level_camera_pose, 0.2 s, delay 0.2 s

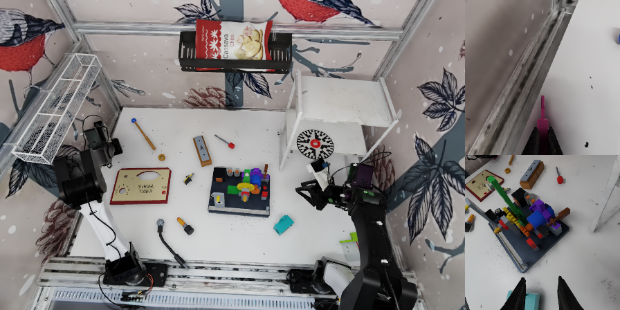R 229 760 357, -67 58 47, 69 25 68, 30. L -530 912 634, -26 69 68, 94 1 35, 9. Camera 932, 0 84 54, 100 0 0
R557690339433558547569525568030 L367728408474569568594501535009

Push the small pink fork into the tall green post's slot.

R557690339433557547569525568031 L368724407476570567594500534000
